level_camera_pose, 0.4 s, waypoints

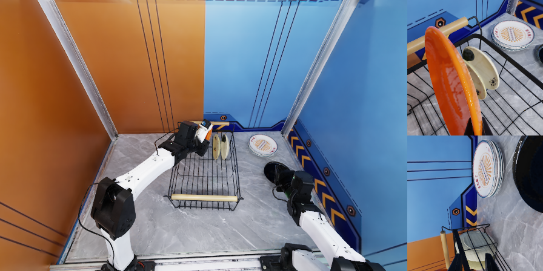R 353 679 454, -1 35 94, 3 94 -35, 19. L 20 600 550, 53 55 65, 77 2 -64, 6. Camera 852, 1 71 70, 100 -1 0
R588670363499535594503594465019 L505650387553555565577502436006

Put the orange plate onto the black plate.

R570651359480553583514585449022 L501645374559553560533553422001
